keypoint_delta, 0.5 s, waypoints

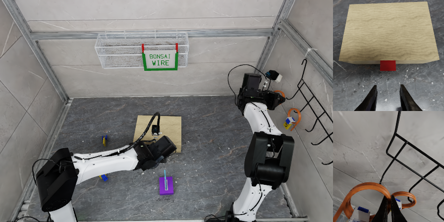R 477 586 563, 96 20 17, 25 -50 -83, 8. L -55 762 426, 2 76 65, 100 2 -6, 36. Camera 885, -1 76 65, 100 1 0

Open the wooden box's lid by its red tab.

R535496499500502494497510507 L499525521522498500483499502
